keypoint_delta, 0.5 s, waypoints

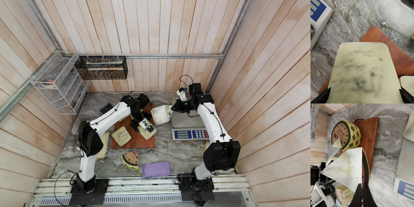R 111 636 481, -61 72 34, 79 58 19, 1. L -69 738 414, 26 96 -5, -72 17 -67, 87. Camera 890, 0 77 63, 100 0 0

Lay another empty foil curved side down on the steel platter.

R558501455597514573586508550 L500562505488480462477517464
